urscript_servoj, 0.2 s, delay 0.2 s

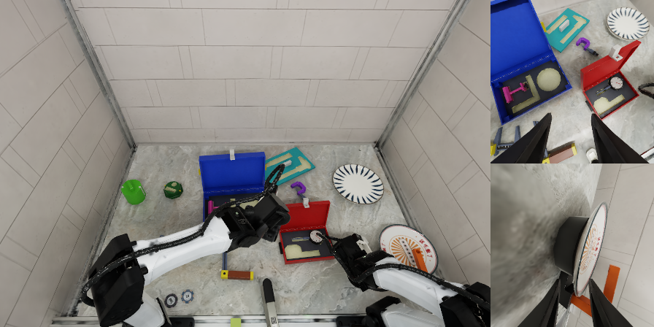R joints 22 65 17 -40 59 -3, 168 -393 59, 34 -79 -52, 23 -46 86, 39. L joints -56 89 69 -33 -20 -26, 266 -3 172, 59 -28 -76, -41 -91 1, 57. Camera -122 66 886, 65 -1 -76, -1 -100 1
servoj([0.3926, 1.1390, 0.2915, -0.6899, 1.0318, -0.0593]) # right
rq_move(146) # right
servoj([-0.9760, 1.5527, 1.1960, -0.5824, -0.3548, -0.4602]) # left
rq_move(95) # left

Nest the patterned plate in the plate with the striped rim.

servoj([0.3318, 1.1080, 0.2523, -0.5487, 1.0245, -0.1938]) # right
rq_move(148) # right
rq_move(96) # left
